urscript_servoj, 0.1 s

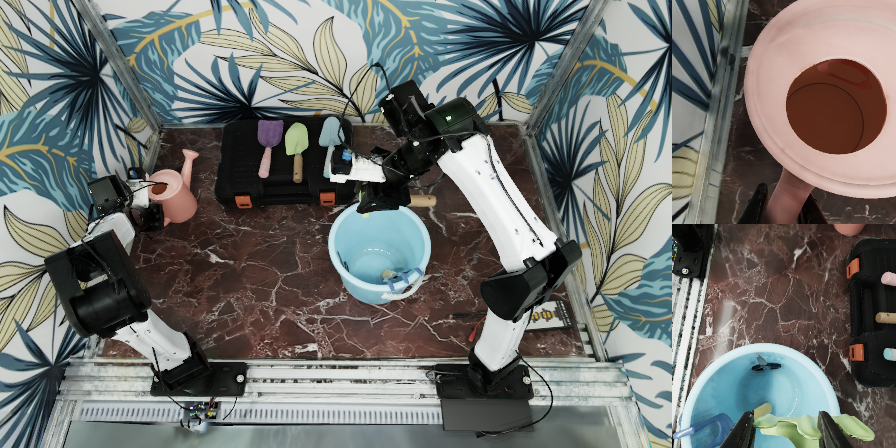R joints 32 103 123 -90 -28 -60, 273 -42 312, -1 56 -83, 99 9 5, 41. L joints 28 96 55 -10 11 21, 381 474 83, 61 12 -78, 8 -99 -9, 20. Camera -141 -10 940, 50 2 -87, 1 -100 -2
servoj([0.5636, 1.8008, 2.1446, -1.5669, -0.4860, -1.0404]) # right
rq_move(143) # right
servoj([0.4905, 1.6711, 0.9533, -0.1808, 0.1968, 0.3721]) # left
rq_move(199) # left

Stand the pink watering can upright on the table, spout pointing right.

servoj([0.3826, 1.7479, 2.0416, -1.5956, -0.4184, -0.9862]) # right
rq_move(184) # right
servoj([0.4941, 1.6720, 0.9604, -0.1781, 0.2017, 0.3740]) # left
rq_move(255) # left
